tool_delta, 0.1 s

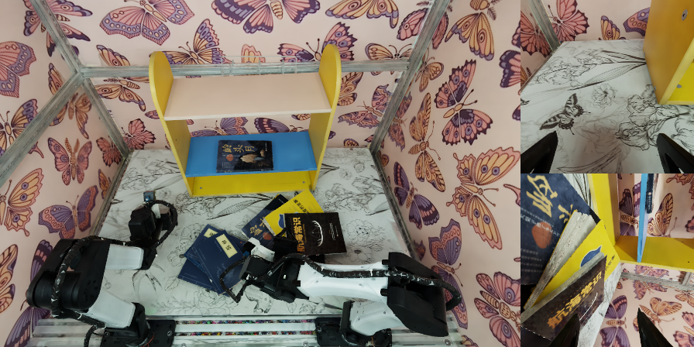R 66 740 357, 16 38 91, 11 -93 36, 52. L -374 800 505, -15 38 91, 99 9 13, 94. Camera 882, -1 77 64, 100 1 0

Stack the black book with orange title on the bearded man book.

R475479498502501513501 L500500500
